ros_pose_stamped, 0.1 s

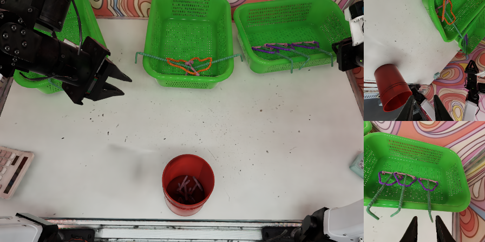R 467 -428 188, 82 3 -58, 21 -95 25, 24. L 274 116 275, 21 -59 -78, 63 -53 57, 24. Camera -16 15 690, 45 -3 -89, -1 -100 3
right_pose: {position: {x: 0.4668, y: -0.4279, z: 0.1880}, orientation: {x: 0.874, y: 0.153, z: 0.456, w: 0.064}}
right_gripper: {position: 0.0236}
left_pose: {position: {x: 0.2742, y: 0.1162, z: 0.2749}, orientation: {x: 0.874, y: 0.356, z: -0.017, w: 0.331}}
left_gripper: {position: 0.0241}

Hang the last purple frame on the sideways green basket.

right_pose: {position: {x: 0.4360, y: -0.3937, z: 0.2058}, orientation: {x: 0.899, y: 0.124, z: 0.418, w: 0.042}}
right_gripper: {position: 0.0244}
left_pose: {position: {x: 0.2822, y: 0.1554, z: 0.2573}, orientation: {x: 0.913, y: 0.285, z: 0.072, w: 0.284}}
left_gripper: {position: 0.0242}
